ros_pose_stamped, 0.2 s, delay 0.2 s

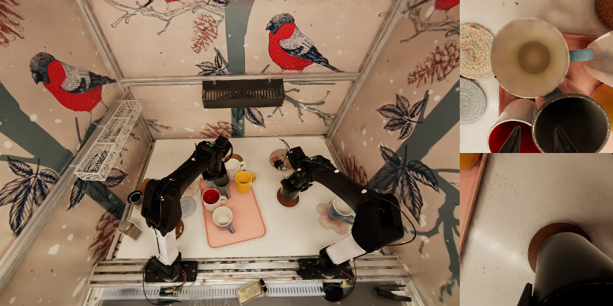R 300 -191 113, 16 16 -97, 54 -84 -5, 7. L 349 140 145, 19 8 -98, 28 -96 -3, 29. Camera -124 59 873, 65 0 -76, -2 -100 -2
right_pose: {position: {x: 0.2999, y: -0.1910, z: 0.1134}, orientation: {x: -0.954, y: -0.278, z: -0.101, w: 0.054}}
right_gripper: {position: 0.0070}
left_pose: {position: {x: 0.3489, y: 0.1401, z: 0.1445}, orientation: {x: -0.985, y: -0.140, z: -0.101, w: 0.028}}
left_gripper: {position: 0.0295}

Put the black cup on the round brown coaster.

right_pose: {position: {x: 0.2964, y: -0.1948, z: 0.0929}, orientation: {x: -0.954, y: -0.282, z: -0.086, w: 0.052}}
right_gripper: {position: 0.0000}
left_pose: {position: {x: 0.3448, y: 0.1409, z: 0.1041}, orientation: {x: -0.985, y: -0.139, z: -0.098, w: 0.033}}
left_gripper: {position: 0.0279}
